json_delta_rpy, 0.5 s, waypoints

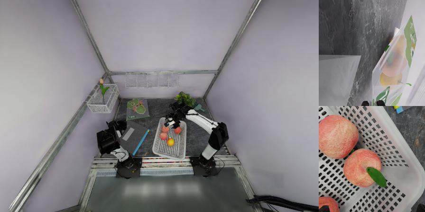R 282 -38 159, 5 43 -90, 78 55 31, 90. L 369 407 63, 88 -12 -45, 47 8 88, 7. Camera -115 66 884, 64 -2 -77, -2 -100 0

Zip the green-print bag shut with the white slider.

{"right": {"position": {"x": -2.2, "y": 0.8, "z": -4.5}, "rotation": {"roll": -0.5, "pitch": 1.2, "yaw": 1.6}}, "left": {"position": {"x": 23.4, "y": 17.0, "z": -10.0}, "rotation": {"roll": 0.7, "pitch": -0.8, "yaw": 4.6}, "grip": 0.00}}
